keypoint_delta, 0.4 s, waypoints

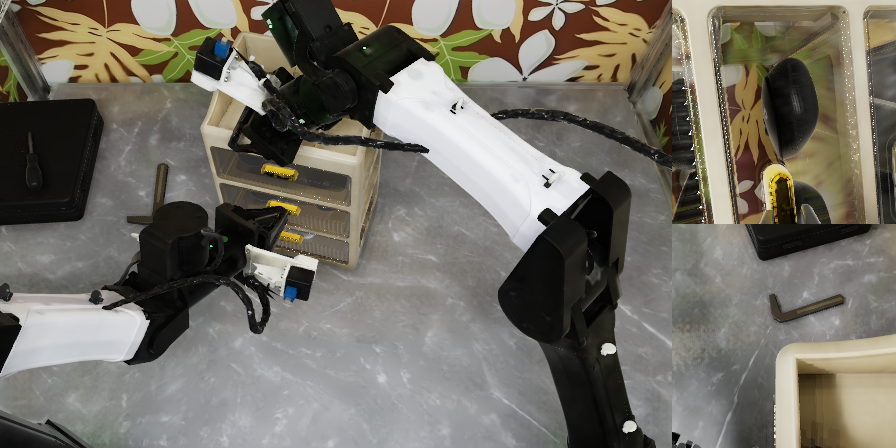R -116 528 497, -68 69 23, 30 -3 95, 18. L -77 643 461, 59 28 76, -17 96 -23, 12. Camera 779, 0 82 57, 100 0 0

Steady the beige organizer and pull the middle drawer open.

R502505497509506508498509474 L500501500503498498502509496
